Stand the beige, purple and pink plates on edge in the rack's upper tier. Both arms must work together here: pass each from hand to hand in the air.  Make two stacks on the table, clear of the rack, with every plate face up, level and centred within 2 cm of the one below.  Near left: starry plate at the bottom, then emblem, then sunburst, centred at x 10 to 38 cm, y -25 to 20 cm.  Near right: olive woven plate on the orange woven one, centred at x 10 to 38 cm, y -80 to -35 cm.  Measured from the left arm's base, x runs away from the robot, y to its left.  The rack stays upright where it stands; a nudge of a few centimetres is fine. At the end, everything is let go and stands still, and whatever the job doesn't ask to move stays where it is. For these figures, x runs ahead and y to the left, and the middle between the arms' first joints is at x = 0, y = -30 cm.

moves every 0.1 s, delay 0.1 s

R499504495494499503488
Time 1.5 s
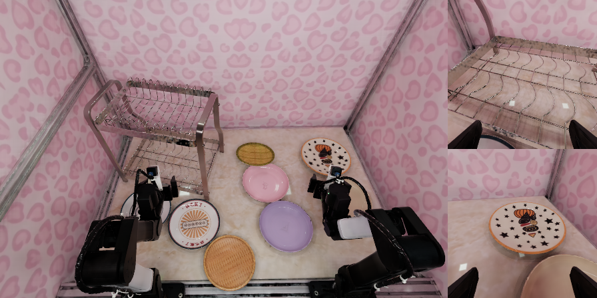C551 R600700374526528592597493475094 L435699373495532594600497507094

R497508489489497507488
R494513479479495514469
R493518472471494520475
R489524462463493525468
R484531450456492528480
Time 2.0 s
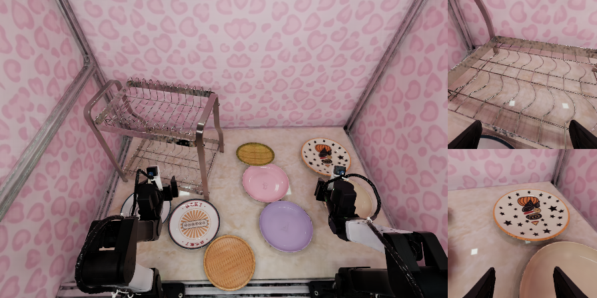C551 R599700369518544588598501479054 L435699373495532594600497507094

R476530433453493532480
R470522421453495535490
R465508411455498537493
R462497406457501538500
R460491405460503537500
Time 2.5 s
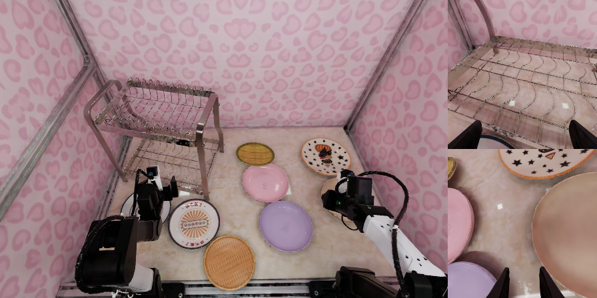C551 R593702349490581558594527479029 L435699373495532594600497507094

R459488405461504537500
R464496421468503531500
R469503438474503525500
R475513460483501517500
R481521476489501511500
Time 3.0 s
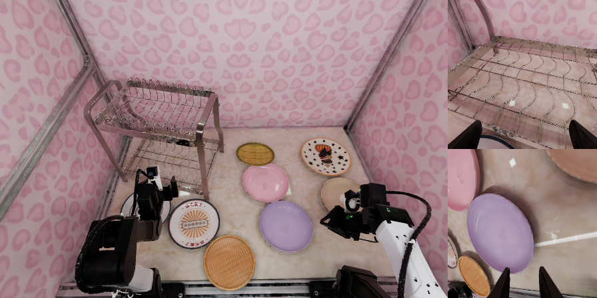C551 R583700324463588529580546462028 L435699373495532594600497507094

R488517485493501507500
R493507493497501504500
R495500498
R495499498
R495499496
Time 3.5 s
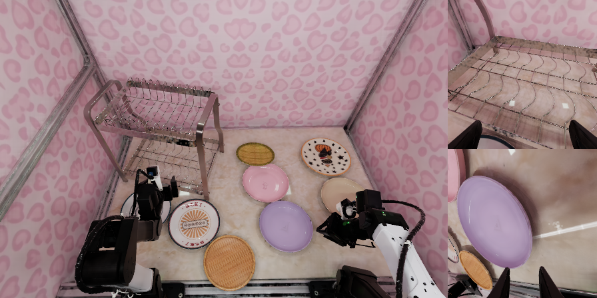C551 R581704320459588524577548457028 L435699373495532594600497507094

R495499495498499503500
R495500495
R496500496
R498500497
R499501497
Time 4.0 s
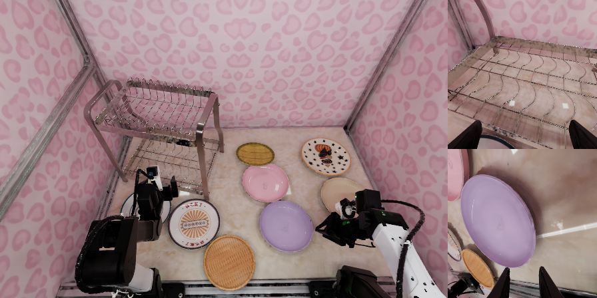C551 R580704320457587524576549458028 L435699373495532594600497507094

R500501498
hold
hold
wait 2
R499510500
R497519499501501500500
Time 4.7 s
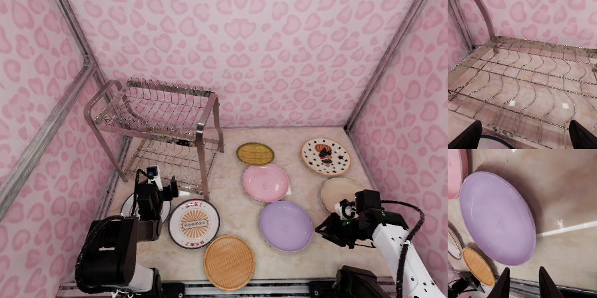C551 R579704319456587523576549457028 L435699373495532594600497507094

R495527500
R494525506503501500500
R497514511505500499500
R497511515506501499500
R496510515506501499500
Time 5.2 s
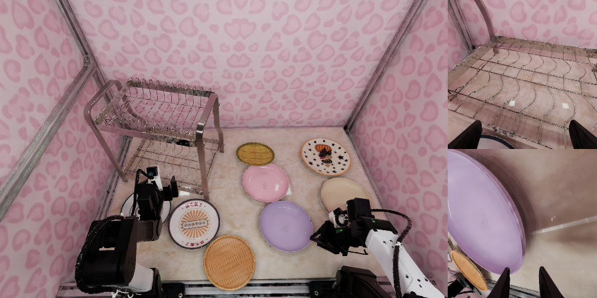C551 R577714316455587519575549455028 L435699373495532594600497507094

R497509512504501499500
R498508512504501498500
R499506513504501498500
R498508511504501498500
R500507510503501498500
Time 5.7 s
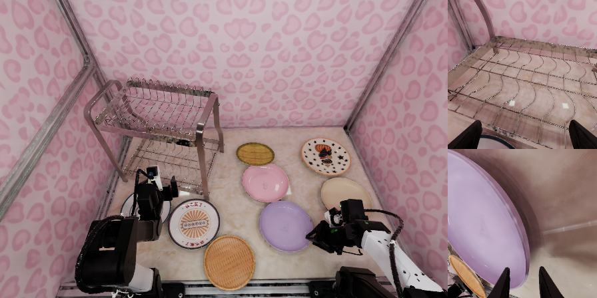C551 R575718318454586521575550456028 L435699373495532594600497507094

R500506510503501497500
R500506510503501497500
R499507510503501497500
R501506508503501498500
R502503508503501498471
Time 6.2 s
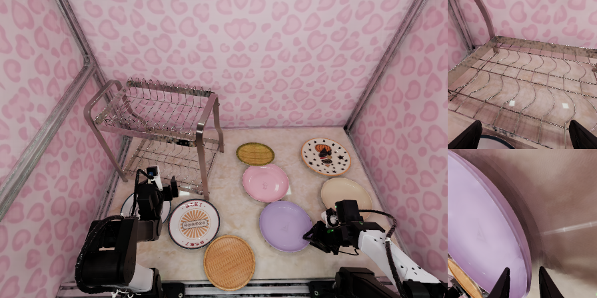C551 R573721319454586521575550456028 L435699373495532594600497507094

R503500508503501498471
R503500507503501498490
R503499507503501498495
R503499507503500498495
R502499507503500498495
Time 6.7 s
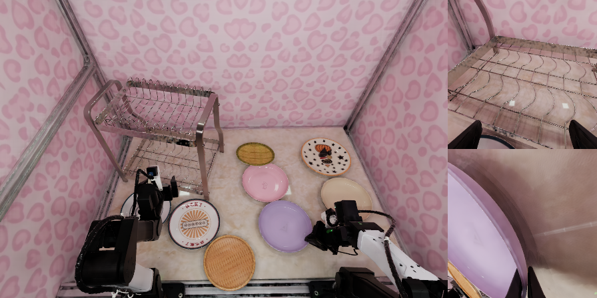C551 R573722320455587521574550456005 L435699373495532594600497507094

R502499506503500498495
R502499504502500498495
R502500503
R502500502
hold
